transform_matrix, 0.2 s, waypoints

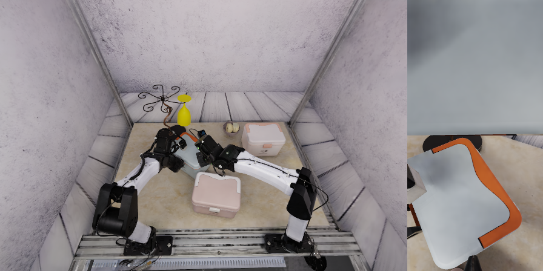R 343 63 220, 63 27 -72, 40 -92 0, 0. L 357 191 122, 44 -34 -83, -61 -79 -1, 43. Camera -121 75 900, 65 -2 -76, -2 -100 1
right matrix: 0.662 0.400 0.634 0.343 0.291 -0.917 0.274 0.063 0.690 0.003 -0.723 0.220; gripper: 0.000
left matrix: 0.656 -0.612 0.442 0.357 -0.511 -0.791 -0.336 0.191 0.556 -0.005 -0.831 0.122; gripper: 0.043

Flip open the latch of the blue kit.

right matrix: 0.663 0.401 0.633 0.343 0.291 -0.916 0.276 0.063 0.690 0.001 -0.724 0.220
left matrix: 0.632 -0.658 0.408 0.354 -0.550 -0.753 -0.362 0.175 0.546 0.004 -0.838 0.121; gripper: 0.039
